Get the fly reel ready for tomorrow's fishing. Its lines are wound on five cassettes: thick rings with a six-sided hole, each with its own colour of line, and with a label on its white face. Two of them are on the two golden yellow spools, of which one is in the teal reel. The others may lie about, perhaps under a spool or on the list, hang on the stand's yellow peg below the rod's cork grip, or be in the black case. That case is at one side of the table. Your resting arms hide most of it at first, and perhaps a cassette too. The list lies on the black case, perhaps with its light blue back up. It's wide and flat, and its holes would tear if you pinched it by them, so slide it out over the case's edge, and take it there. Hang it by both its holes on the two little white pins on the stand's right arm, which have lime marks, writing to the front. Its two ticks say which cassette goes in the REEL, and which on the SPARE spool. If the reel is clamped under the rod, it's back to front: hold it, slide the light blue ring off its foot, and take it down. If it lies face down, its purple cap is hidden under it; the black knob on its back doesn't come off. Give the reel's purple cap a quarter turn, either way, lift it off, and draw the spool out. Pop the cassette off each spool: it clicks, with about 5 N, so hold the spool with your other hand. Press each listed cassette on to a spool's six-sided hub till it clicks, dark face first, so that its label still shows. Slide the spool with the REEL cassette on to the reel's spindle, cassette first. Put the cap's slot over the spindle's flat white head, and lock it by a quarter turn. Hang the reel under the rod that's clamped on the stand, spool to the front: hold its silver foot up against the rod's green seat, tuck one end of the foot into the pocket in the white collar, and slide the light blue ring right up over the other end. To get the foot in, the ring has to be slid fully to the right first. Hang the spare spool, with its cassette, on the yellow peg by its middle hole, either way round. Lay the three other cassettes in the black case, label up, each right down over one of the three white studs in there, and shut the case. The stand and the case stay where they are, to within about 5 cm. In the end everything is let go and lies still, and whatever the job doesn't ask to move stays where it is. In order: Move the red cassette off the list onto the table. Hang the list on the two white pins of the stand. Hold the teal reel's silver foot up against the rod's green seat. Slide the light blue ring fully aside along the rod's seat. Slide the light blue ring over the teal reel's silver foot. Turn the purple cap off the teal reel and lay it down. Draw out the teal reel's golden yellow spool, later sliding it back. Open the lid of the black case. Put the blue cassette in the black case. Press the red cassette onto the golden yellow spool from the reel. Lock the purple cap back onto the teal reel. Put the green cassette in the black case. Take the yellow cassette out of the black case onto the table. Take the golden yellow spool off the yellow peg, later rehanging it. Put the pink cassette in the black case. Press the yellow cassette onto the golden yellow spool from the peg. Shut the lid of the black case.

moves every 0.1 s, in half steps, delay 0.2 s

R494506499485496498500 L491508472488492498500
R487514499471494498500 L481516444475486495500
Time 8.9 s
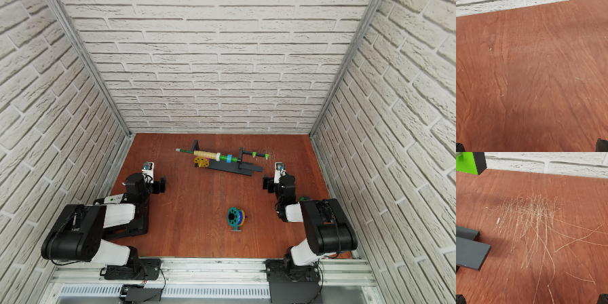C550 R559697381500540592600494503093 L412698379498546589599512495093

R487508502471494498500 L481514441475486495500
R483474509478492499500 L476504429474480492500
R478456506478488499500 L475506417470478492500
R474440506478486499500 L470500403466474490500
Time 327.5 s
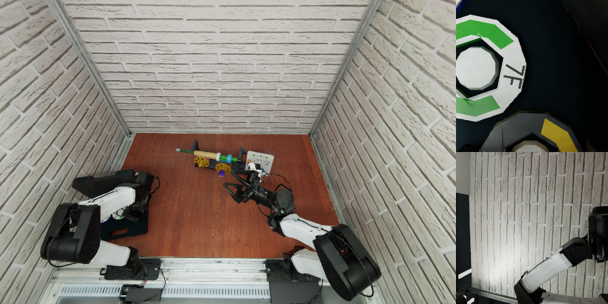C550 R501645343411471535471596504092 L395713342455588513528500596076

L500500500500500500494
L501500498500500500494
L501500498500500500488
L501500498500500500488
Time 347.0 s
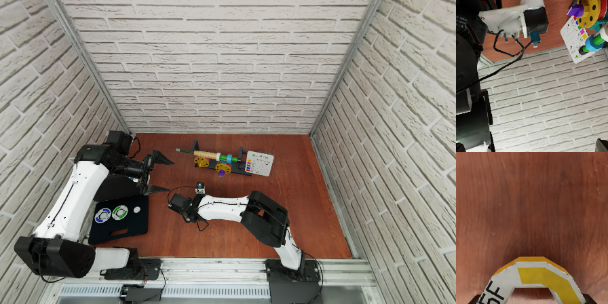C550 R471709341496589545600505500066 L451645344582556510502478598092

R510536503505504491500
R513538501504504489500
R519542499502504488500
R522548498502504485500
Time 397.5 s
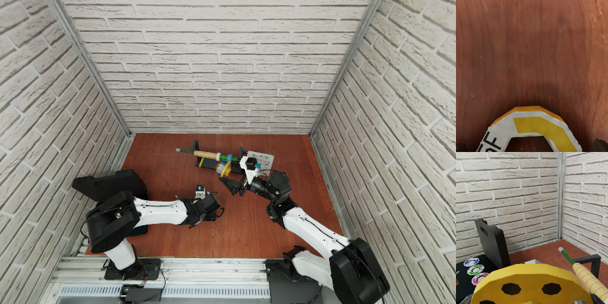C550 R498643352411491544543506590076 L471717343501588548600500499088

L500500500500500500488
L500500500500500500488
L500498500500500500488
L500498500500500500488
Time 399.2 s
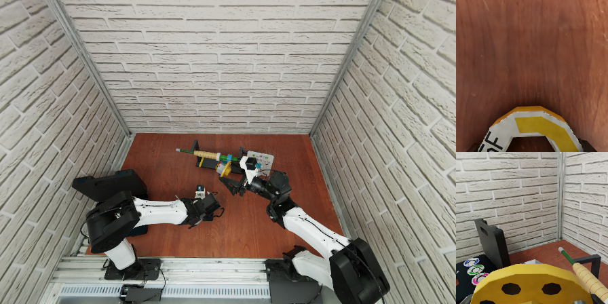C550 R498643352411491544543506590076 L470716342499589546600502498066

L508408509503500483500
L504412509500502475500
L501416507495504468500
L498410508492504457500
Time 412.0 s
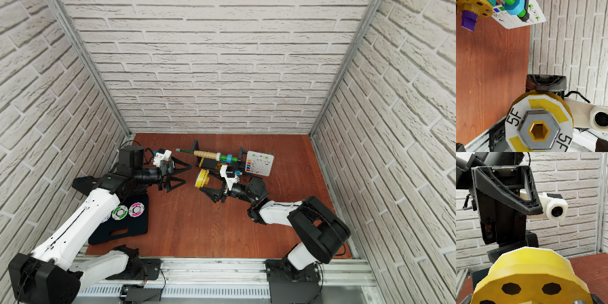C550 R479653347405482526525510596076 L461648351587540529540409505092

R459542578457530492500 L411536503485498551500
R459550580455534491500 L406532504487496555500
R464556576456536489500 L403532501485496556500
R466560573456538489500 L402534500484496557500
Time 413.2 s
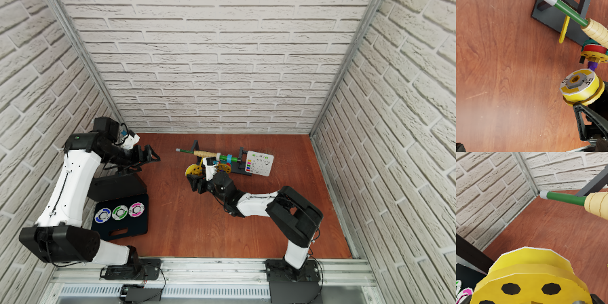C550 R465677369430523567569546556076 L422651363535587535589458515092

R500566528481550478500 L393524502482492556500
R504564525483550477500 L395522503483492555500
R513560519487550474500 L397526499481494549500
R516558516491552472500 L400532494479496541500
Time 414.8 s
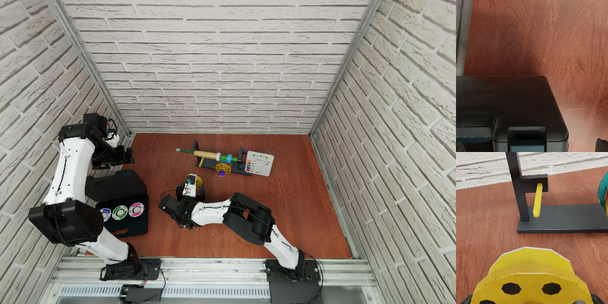C550 R463693366510529595599510486076 L393659366495597524597499523092

R509500544512512484500
R509498537510510487500
R512502536507510488500
R510506531506508490500
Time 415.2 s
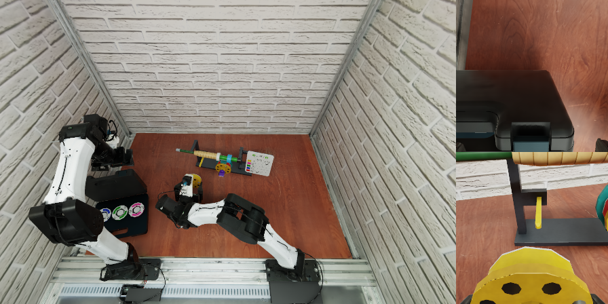C550 R462693369514522596598506484076 L393659365495597522597500523092

R508508530503508490500
R507510529503506490500
R507510529502506492500
R508512530502506492500
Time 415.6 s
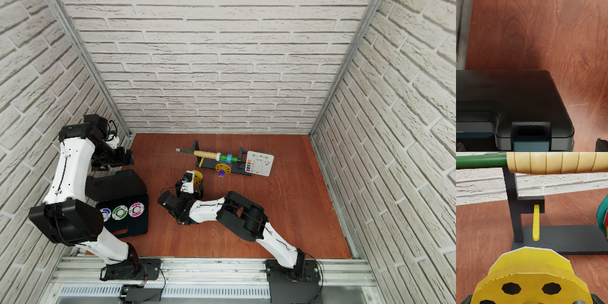C550 R463693372516521597598505483076 L393659365495597522597500523092

R508514527500506491500
R504514521500504491500
R501512514499504493500
R499512511501502494500
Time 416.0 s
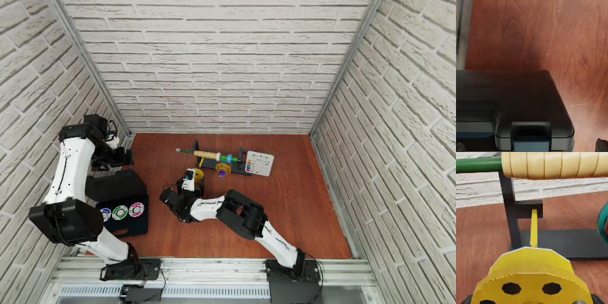C550 R464693375518520596598504481076 L393659365495597522597500523092

R500512509499502493500
R501514510499504493500
R502516508499504493500
R502514508499504493500
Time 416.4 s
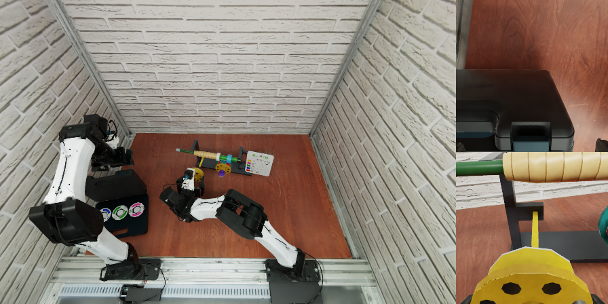C550 R464693376517519597598505481076 L393659365495597522597500523092

R506508506499502493500
R507500504
R504494500
R503496499
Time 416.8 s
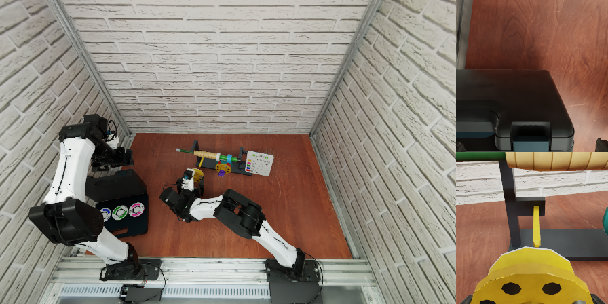C550 R464695377518520596598502481076 L393659365495597522597500523092

R501496498
R501496498
hold
hold
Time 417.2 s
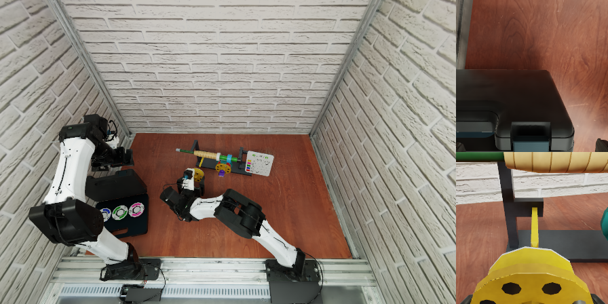C550 R464695377519519596598501481076 L393659365495597522597500523092

hold
R502496505
R501494510
R501494514
R503494520
R503496520
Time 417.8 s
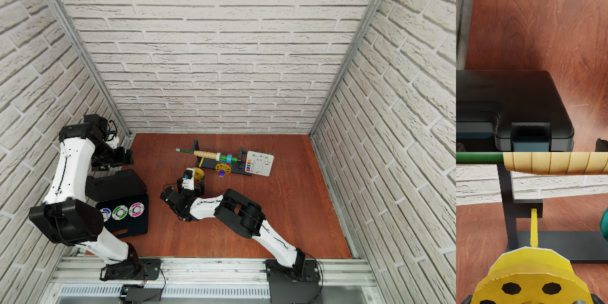C550 R464695377519519596598501480076 L393659365495597522597500523092

R501496519
R499498518499498502500
R497500517
R495502513
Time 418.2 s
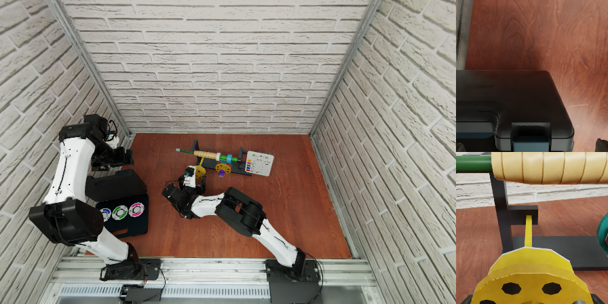C550 R466694380521518596598500478076 L393659365495597522597500523092

R491502508
R488502505498496503500
R486504504498494503500
R486504504498494503500
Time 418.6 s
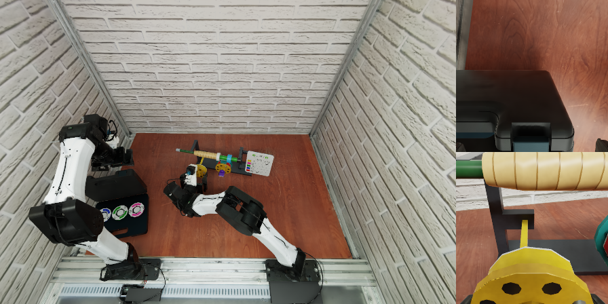C550 R467693382522518596597500477076 L393659365495597522597500523092

R487506502496494503500
R490506501
R492504502
R497506501
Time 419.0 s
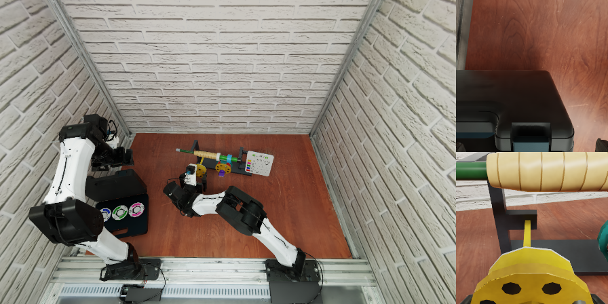C550 R466693382521518596598501479076 L393659365495597522597500523092

R498506499
R501506498
R501504498
hold
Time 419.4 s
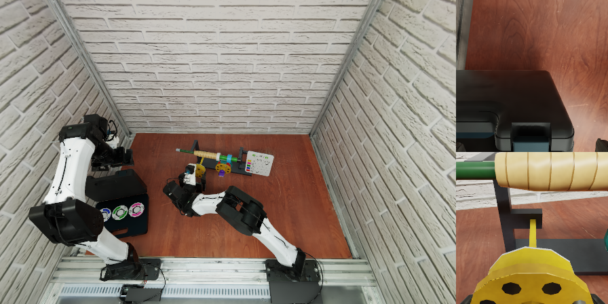C550 R465693382519519596598501480076 L393659365495597522597500523092

hold
hold
hold
hold
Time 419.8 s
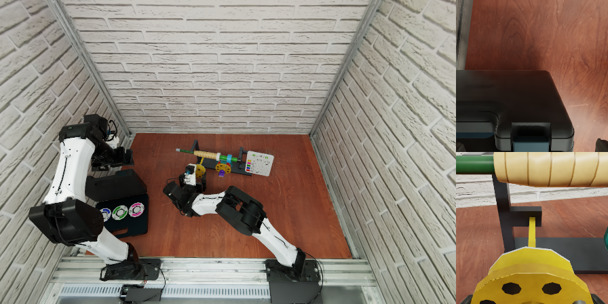C550 R466694382520520596598500480076 L393659365495597522597500523092

R501498503
R502500505
R502500508
R501502510
R502502513
R501500514
R500498516
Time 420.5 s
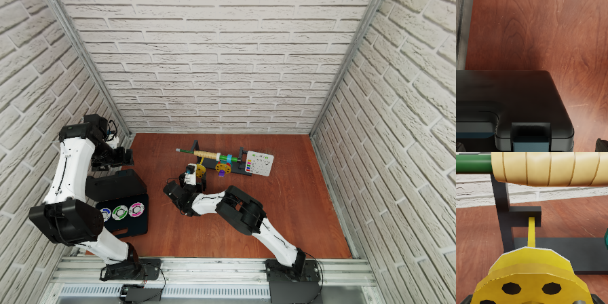C550 R466694383520520596598500479076 L393659365495597522597500523092

R499496518
R500494521
R499496522
R501498519
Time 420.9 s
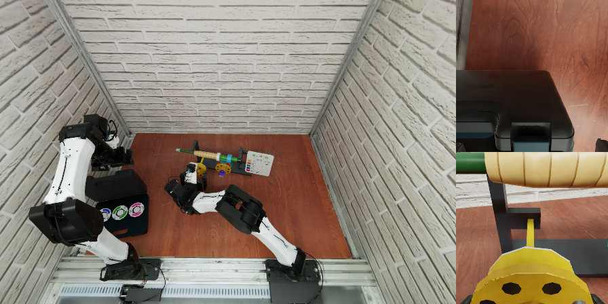C550 R466695385520520596598501479076 L393659365495597522597500523092

R499500518
R500498516
R499498518
R500498521
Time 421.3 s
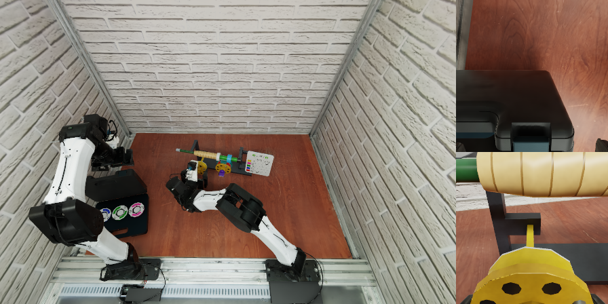C550 R467695388521520596598501479076 L393659365495597522597500523092

R502498522
R500498521
R501498519
R500498521
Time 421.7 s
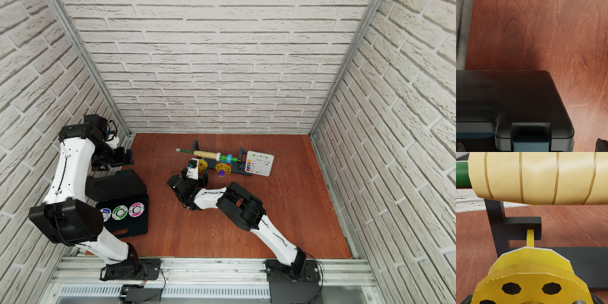C550 R468695390521520596598501479076 L393659365495597522597500523092

R500498521
R500498521
R502498522
R501498519
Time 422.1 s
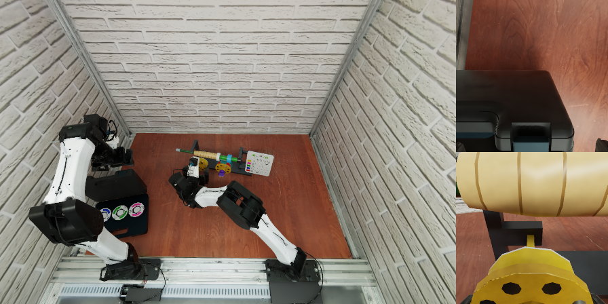C550 R468695393521520596598501479076 L393659365495597522597500523092

R502498522
R504498521
R504498521503500502500
R505498516
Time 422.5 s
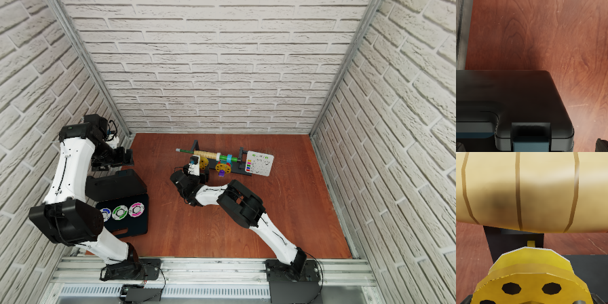C550 R468695396520520596598501479076 L393659365495597522597500523092

R503496511
R501498507
R502496505
R502496505
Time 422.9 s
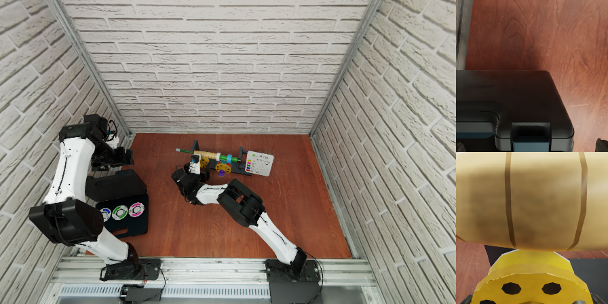C550 R469695397520520596598501479076 L393659365495597522597500523092

R502496505
R500496504
R501496503
hold
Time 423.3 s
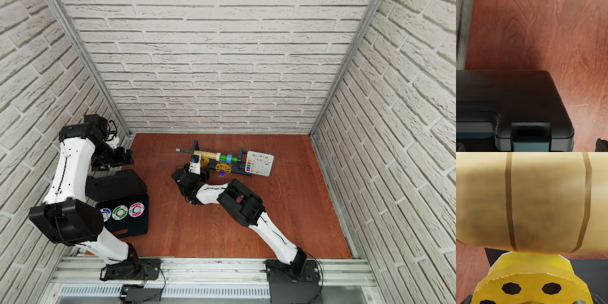C550 R469695397520519596598501479076 L393659365495597522597500523092

hold
hold
R500498500500500500518 L501504498498502499500
R500498500500500500518 L505510496497502498500
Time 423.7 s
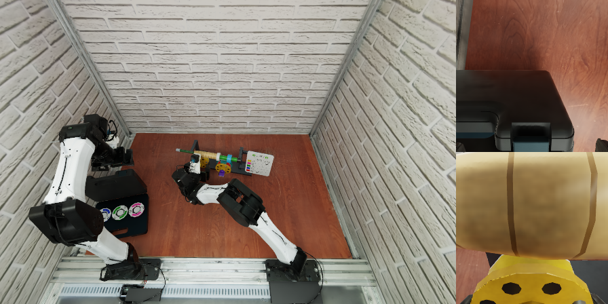C550 R469695398520519596598501479076 L393659365495597522597500523092

R501498498500500500512 L507520495492502498500
R502502497 L509526496490502497500
R502504485498502499500 L505526498490502497500
R500506472 L502530501490502497500
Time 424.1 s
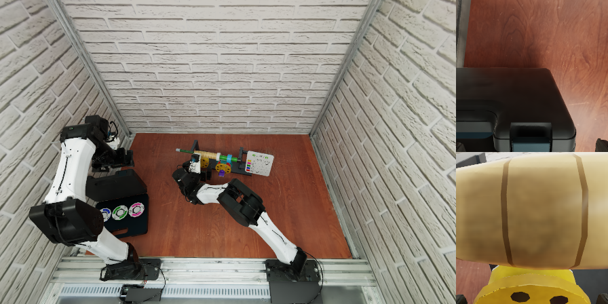C550 R469694398520518596598503479092 L393661364495598520597500523092

R500508452 L501534503489502499500
R498510435497504496500 L502538505488500498500
R491506414496502495500 L502540505488500498500
R487492410 L502540505486500497500
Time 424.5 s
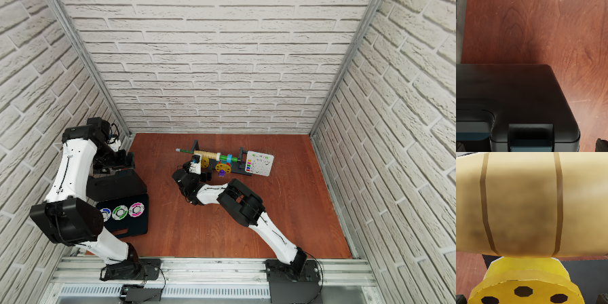C550 R470697395522518596597502477092 L393664363496598517597500523092

R489476406499500502500 L502534505490502497500
R491466406498498503500 L502524505492502498500
R499468428 L503520504494502499500
R526464434496492503500 L501516503492500498500
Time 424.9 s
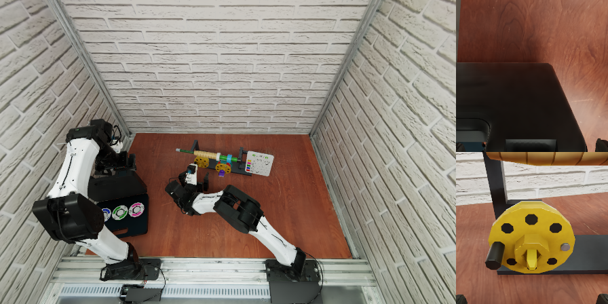C550 R465697382520520596598501479092 L393667364497599514597500523092

R553464438493486501500 L501516503492500498500
R557468447493486501500 L501516503492500498500
R548460456493480505500 L502512501494500499500
R546462459492476507500 L503504499
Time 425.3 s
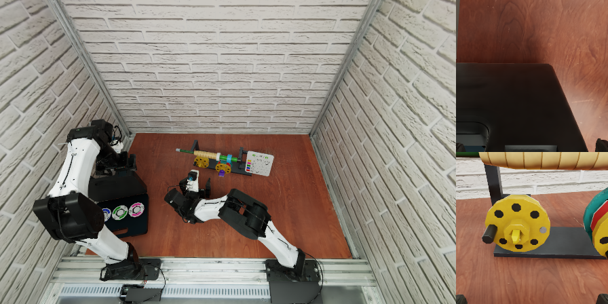C550 R472694373517522596599499483092 L393668364497599512597500523092

R561472454488474500500
R564470456488476500500
R564470460488478500500
R568476460488478498500
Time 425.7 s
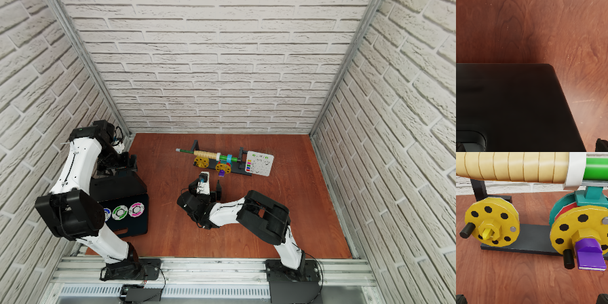C550 R482689366508526596600500492092 L393669364497599511597500523092

R552486469490482497500
R555490471490482497500
R559490469489482496500
R572490462489482496500
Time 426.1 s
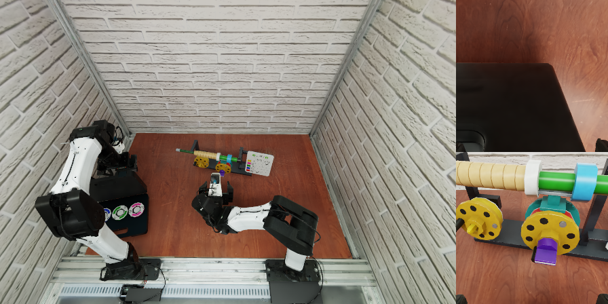C550 R492684362500530595600500500092 L393669364497599511597500523092

R556488470490484497500
R548494472490486497500
R540506474490486494500
R543510473489486491500
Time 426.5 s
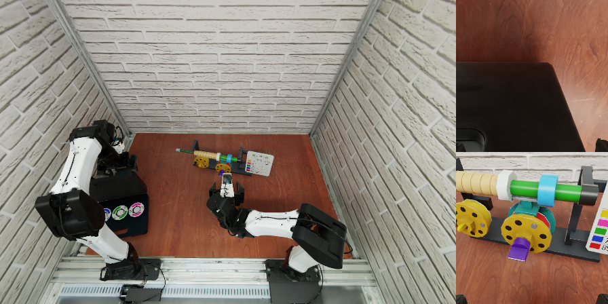C550 R501679358494531595600503505092 L393669364497599511597500523092

R536508477491488492500
R531510478491490492500
R525514480491490492500
R524518482491492492500
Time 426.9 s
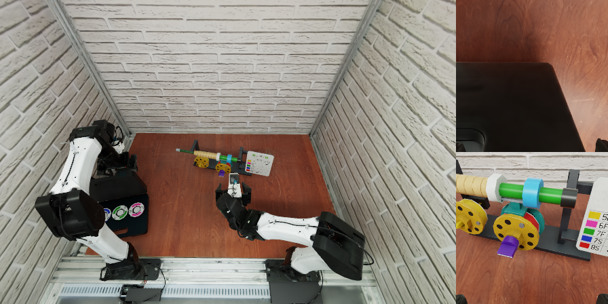C550 R506677356490533594600503509092 L393669364497599511597500523092

R523518483492492493500
R523516483492492493500
R523516483492492493500
R518514485492494493500
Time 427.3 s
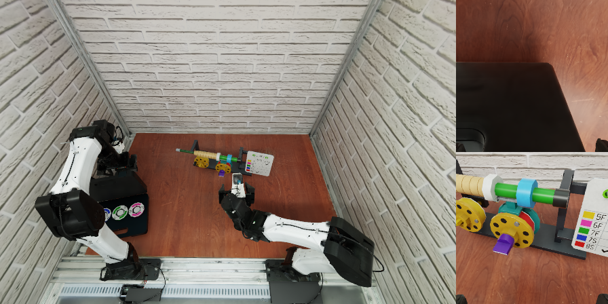C550 R509676355489534593599503511092 L393669364497599511597500523092

R512518486494494494500
R509522489492494493500
R509522489494496494500
R508518491494496494500
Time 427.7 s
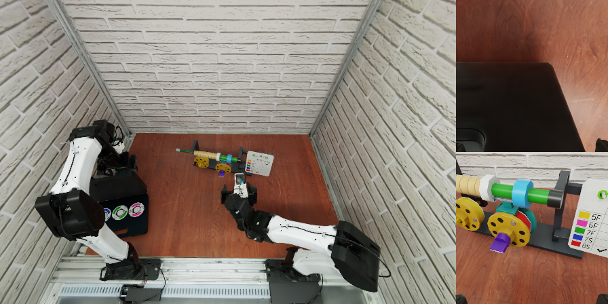C550 R511676354488535593599503512092 L393669364497599511597500523092

R506518490496496495500
R505514491495496497500
R504510493
R500504496
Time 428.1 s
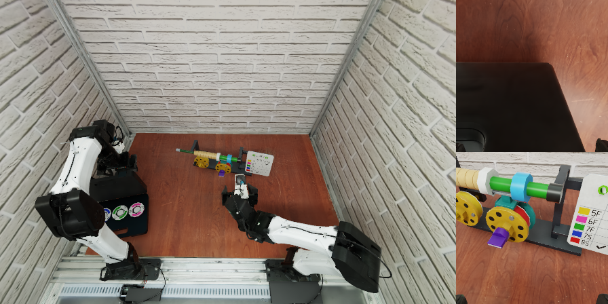C550 R512677353488537592599501513092 L393669364497599511597500523092

hold
hold
hold
hold
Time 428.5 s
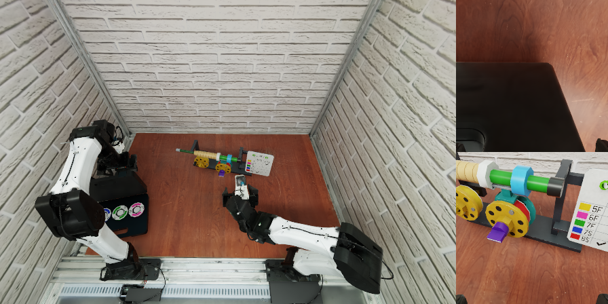C550 R512678353487538592599501514092 L393669364497599511597500523093

hold
L500500500500502500495
L500500500500500500495
L500500500500500500494
L500500500500502500494
L500500500500500500494
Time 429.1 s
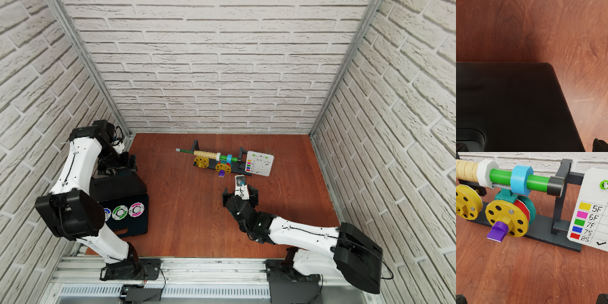C550 R512678353487538592599501514092 L393669364497599511597500523087

L500500500500500500494
L500500500500500500494
L500500500500500500494
L500500500500500500494
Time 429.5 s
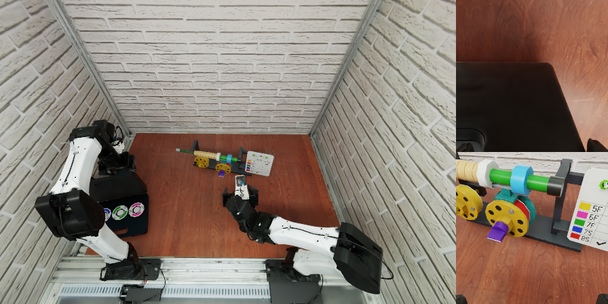C550 R512678353487538592599501514092 L394669364498599511597500523078

L500500500500500500495
L500500500500500500495
L500500500500500500507
hold
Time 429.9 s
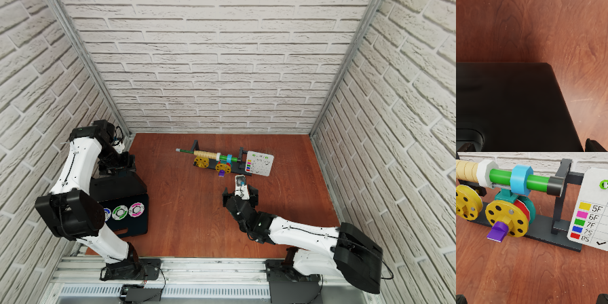C550 R512678353487538592599501514092 L394669364498599511597499523078

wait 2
L500500491
L503500483
L508502461
L514504439
L518510419
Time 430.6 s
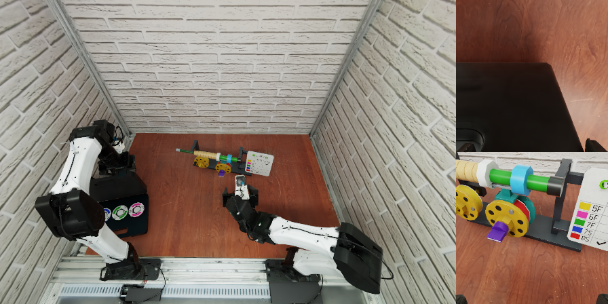C550 R512678353487538592599501514092 L394669364498599512597499523078

L521516406497500501500
L521524402
L521532402496502500500
L521540406
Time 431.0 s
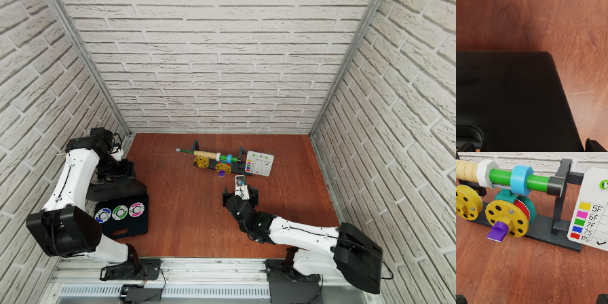C550 R512678353487538592599501514092 L396670354497599516597499524078

L520546408496502500500
L519554414497502501500
L518560416
L516568422496502503500
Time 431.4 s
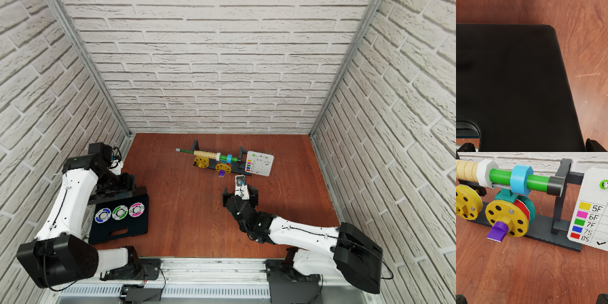C550 R512678353487538592599501514092 L399674341497598520597499524078

L515572428
L513578436497502501500
L511580444499502502500
L509580452501500503500
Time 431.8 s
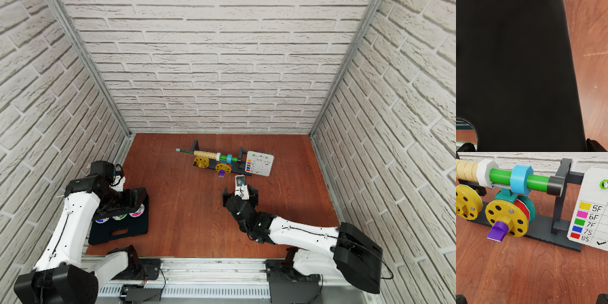C550 R512678353487538592599501514092 L402684330497598520597498523078

L507576463503500504500
L503558474
L502550480
L502542485
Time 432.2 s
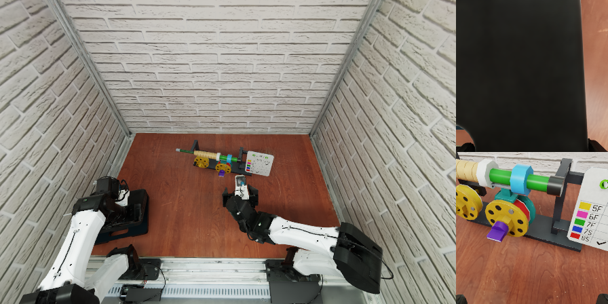C550 R512678353487538592599501514092 L403695323496598520598499522078

L501536487
L500534488
L499534490
L500534491502498501500
